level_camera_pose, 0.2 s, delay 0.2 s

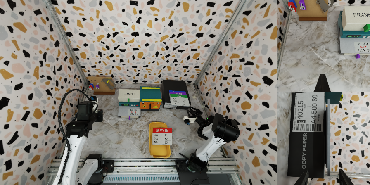R 428 808 483, -45 9 89, 1 -99 10, 50. L -248 657 366, 0 71 71, 100 0 1, 0. Camera 905, 1 78 63, 100 -2 0
R607702371455509589501401510050 L438664342500571571600500501000

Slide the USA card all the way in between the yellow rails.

R606700376457505590500400505050 L438664341500571571600500501000
